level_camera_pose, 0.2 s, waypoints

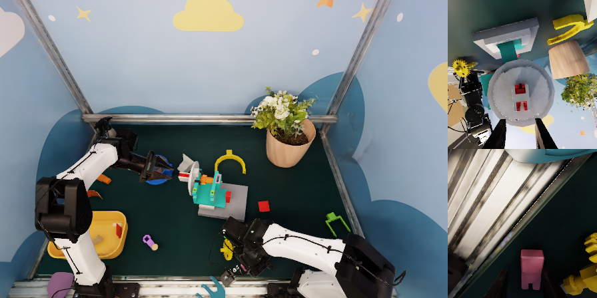R 86 860 203, -3 100 -7, -63 4 77, 38. L -196 722 477, 88 48 -2, 15 -25 96, 32. Camera 898, 0 77 63, 100 0 0
R522715301497600493437504577038 L451680369588548498515475596032

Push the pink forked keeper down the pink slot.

R520717302494600494437500578037
